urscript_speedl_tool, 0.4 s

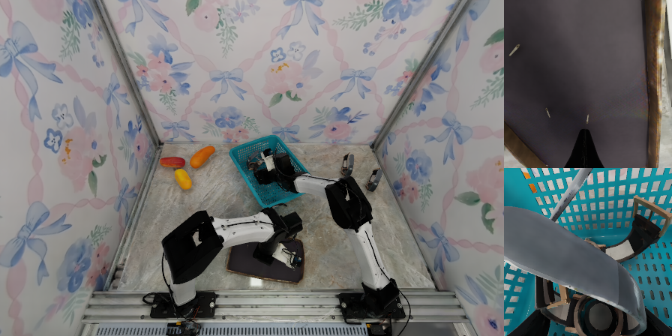R 70 840 665, -49 60 63, 84 15 52, 75. L 69 824 275, -1 100 0, -44 0 -90, 0. Camera 871, 2 77 63, 100 -2 0

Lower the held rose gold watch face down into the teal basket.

speedl(in_tool([0.005, 0.003, -0.005, -0.02, -0.01, 0.01]), a=5) # right
rq_move(6) # right
speedl(in_tool([0.000, 0.000, 0.000, 0.00, 0.00, 0.00]), a=5) # left
rq_move(255) # left
